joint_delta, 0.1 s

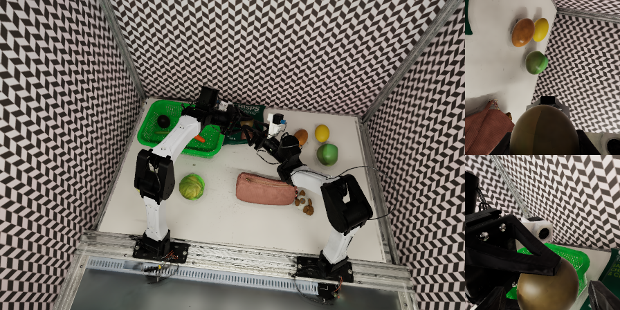R joints 30 108 59 54 -18 27, 442 14 239, 67 74 7, 69 -58 -44, 66. L joints -17 113 100 -29 51 -65, 452 34 238, 22 -88 -43, 28 -36 89, 47. Camera -129 42 978, 51 3 -86, 10 -99 2

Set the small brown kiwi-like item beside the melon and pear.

R507515520492513497501 L500500500500500500455
